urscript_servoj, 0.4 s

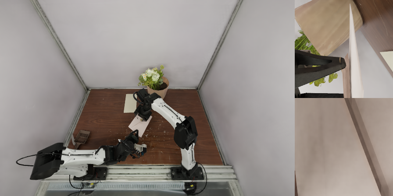R joints 37 113 105 -63 -16 69, 321 0 161, 1 38 -92, -46 -82 -34, 55. L joints -74 76 31 17 -49 97, 215 17 162, 88 -36 -32, -8 55 -83, 8. Camera -107 -60 903, 63 0 -77, 0 -100 -1
servoj([0.6376, 1.9715, 1.8342, -1.1077, -0.2867, 1.1969]) # right
rq_move(102) # right
servoj([-1.2938, 1.3231, 0.5451, 0.2957, -0.8492, 1.7003]) # left
rq_move(231) # left

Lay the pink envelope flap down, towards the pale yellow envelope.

servoj([0.6138, 1.9331, 1.8515, -1.1788, -0.2833, 1.1599]) # right
rq_move(33) # right
rq_move(255) # left
